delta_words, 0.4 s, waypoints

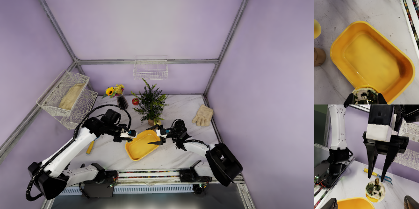R -47 651 298, -98 -2 -18, -17 -33 93, 72. L -162 678 307, 58 81 7, -18 22 -96, 23. Camera 899, 0 77 64, 100 0 0

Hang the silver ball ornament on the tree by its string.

R right 38 up 41 away 32 tipaway 14 cw 12 tipright 6 close 10 L left 14 up 62 away 74 tipnear 4 ccw 15 tipright 13 close 3
